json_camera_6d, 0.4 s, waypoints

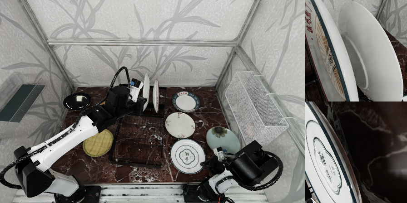R 277 348 833, -66 15 73, 56 75 35, 6. L -40 -7 720, 58 -26 77, 81 32 -50, 8. Camera 887, 1 -63 -78
{"right": {"position": [0.277, 0.348, 0.833], "rotation": [0.495, -0.644, 0.583, 0.562, 0.749, 0.350], "gripper": 0.006}, "left": {"position": [-0.040, -0.007, 0.720], "rotation": [0.118, -0.909, -0.399, 0.805, 0.323, -0.498], "gripper": 0.008}}

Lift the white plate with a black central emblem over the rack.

{"right": {"position": [0.284, 0.318, 0.796], "rotation": [0.499, -0.689, 0.525, 0.494, 0.724, 0.482], "gripper": 0.000}, "left": {"position": [-0.062, 0.004, 0.689], "rotation": [0.127, -0.900, -0.417, 0.798, 0.342, -0.496], "gripper": 0.024}}
